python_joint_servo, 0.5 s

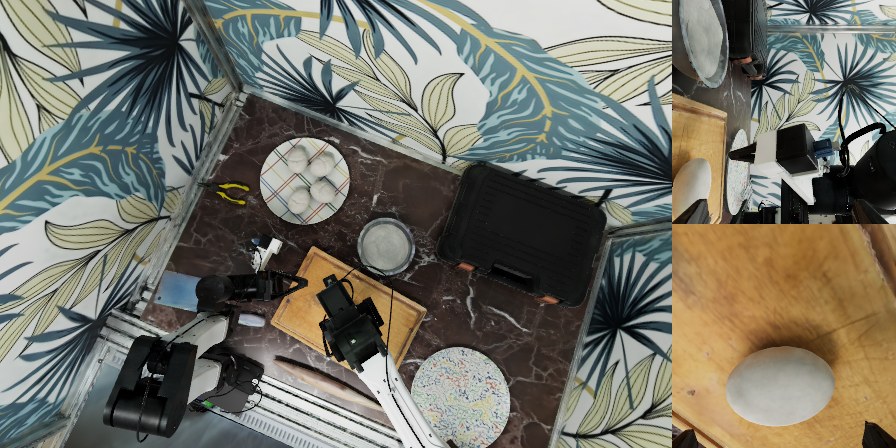R joints 56 130 119 -78 2 5, 247 64 89, 0 0 -100, 78 -63 -1, 84. L joints 14 93 12 82 76 -91, 280 204 151, 47 -89 0, 1 0 100, 79. Camera 331 141 909, 14 6 -99, 42 -91 0
right.servo_j([0.978, 2.266, 2.070, -1.368, 0.027, 0.080])
right.gripper.move(0.084)
left.servo_j([0.243, 1.632, 0.210, 1.434, 1.324, -1.584])
left.gripper.move(0.079)

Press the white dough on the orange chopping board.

right.servo_j([0.977, 2.266, 2.014, -1.317, 0.028, 0.079])
right.gripper.move(0.054)
